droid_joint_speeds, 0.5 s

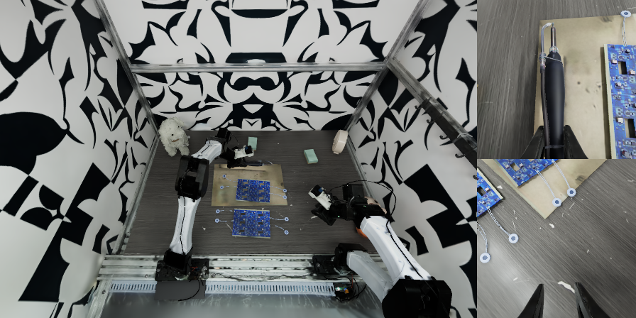R joints -4 49 28 -44 -26 -42, 200 -243 92, 41 41 -82, 70 -71 0, 32. L joints -16 139 111 -43 42 69, 473 48 52, 3 -70 -71, -100 3 -7, 17. Camera -131 93 900, 60 -2 -80, -3 -100 0

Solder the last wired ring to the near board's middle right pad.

[0.00, 0.00, 0.00, 0.00, 0.00, 0.00, 0.63, 0.00, 0.00, -0.02, 0.02, 0.02, 0.00, 1.00]
